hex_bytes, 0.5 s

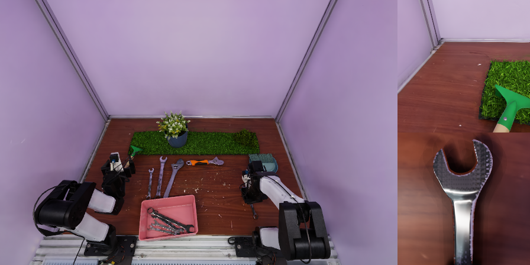R 234 871 321, -1 100 4, 98 0 17, 11. L -396 772 479, -28 14 95, 96 12 26, 93. Camera 886, -1 76 65, 100 1 0

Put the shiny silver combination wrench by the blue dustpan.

818803802800800800FFF800800800800800800000
